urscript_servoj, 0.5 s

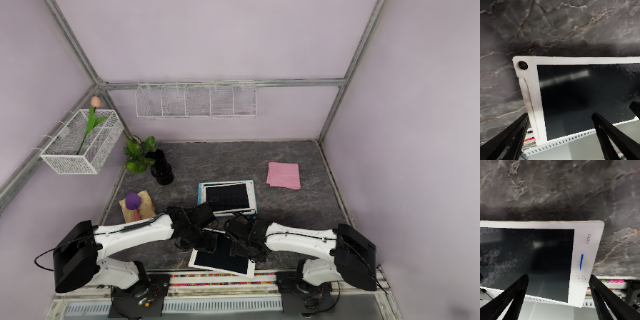R joints 65 77 44 -49 -2 76, 93 -88 49, 2 16 -99, -18 -97 -16, 87. L joints -57 82 49 -49 6 -46, 120 79 54, -5 -18 -98, -18 -97 19, 90. Camera -112 -61 874, 64 -1 -77, -2 -100 0
servoj([1.1411, 1.3429, 0.7668, -0.8494, -0.0311, 1.3210]) # right
rq_move(7) # right
servoj([-0.9897, 1.4276, 0.8477, -0.8567, 0.1081, -0.8021]) # left
rq_move(1) # left

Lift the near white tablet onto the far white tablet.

servoj([0.8567, 1.5192, 0.9444, -0.8395, -0.1029, 0.9844]) # right
rq_move(9) # right
servoj([-0.8061, 1.6019, 1.0306, -0.8552, 0.1423, -0.6751]) # left
rq_move(0) # left
